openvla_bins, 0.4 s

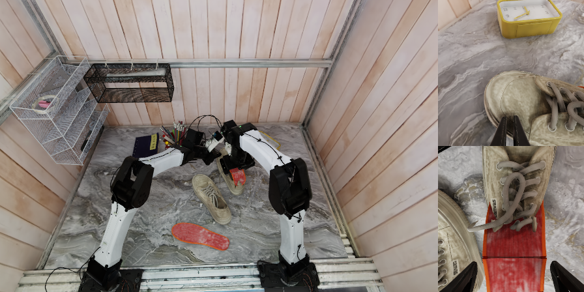R 72 102 908, -1 59 81, 94 -26 21, 83. L -4 38 1030, 69 9 72, 52 62 -58, 9. Camera 869, 0 -64 -76

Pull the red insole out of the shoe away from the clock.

127 133 136 128 128 128 230 128 128 128 128 128 128 25
